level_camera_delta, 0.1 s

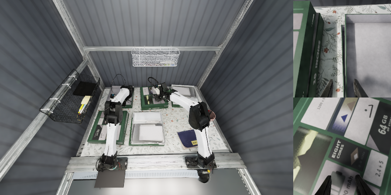R 102 698 562, -27 82 51, 88 0 47, 37. L -272 725 505, -64 77 1, 2 1 100, 29. Camera 798, 0 78 63, 100 1 0

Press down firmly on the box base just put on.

R501517499500500500500 L502520503501500500501
